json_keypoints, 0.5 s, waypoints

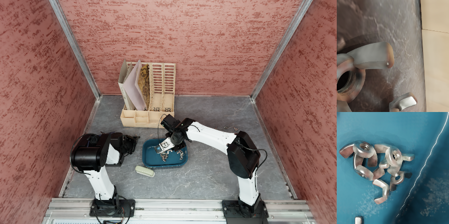R 289 32 86, 17 21 -96, 83 50 26, 23. L 366 244 18, 77 -37 -52, 47 -23 85, 8. Camera -135 51 896, 63 0 -78, 1 -100 0
{"right": {"points": [268.2, 7.0, 201.9, 271.3, 21.4, 80.9, 306.8, 43.0, 92.0]}, "left": {"points": [274.1, 288.4, 80.2, 372.8, 240.6, 29.4, 359.8, 246.8, 5.8]}}

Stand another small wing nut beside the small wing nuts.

{"right": {"points": [271.7, 21.8, 146.4, 274.1, 32.8, 25.3, 307.9, 52.8, 34.5]}, "left": {"points": [272.1, 291.1, 74.5, 369.6, 244.8, 20.8, 357.9, 249.8, 0.4]}}
